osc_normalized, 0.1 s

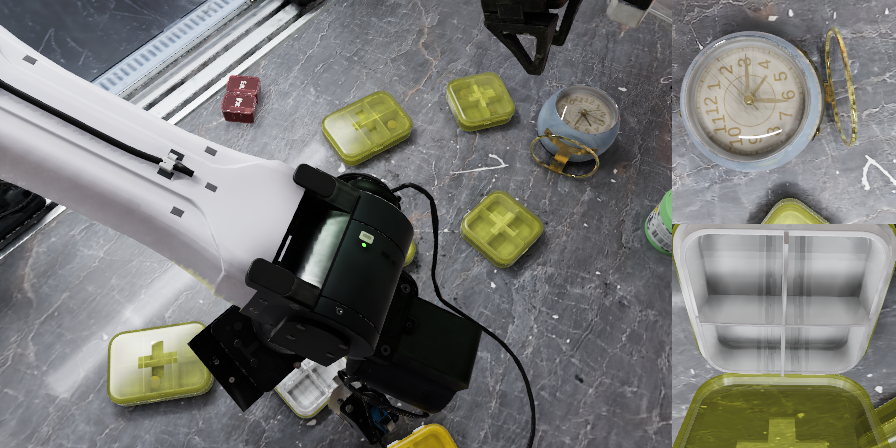R 339 -143 73, -31 2 -95, -7 -100 1, 92. L 352 252 121, 45 3 -89, 8 -100 0, 49. Camera 484 -221 569, -31 34 -89, 74 67 0

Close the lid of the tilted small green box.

[-0.043, 0.000, 0.009, -0.005, -0.072, -0.002, -0.97, 0.000, 0.000, 0.000, 0.000, 0.000, 0.000, -0.05]
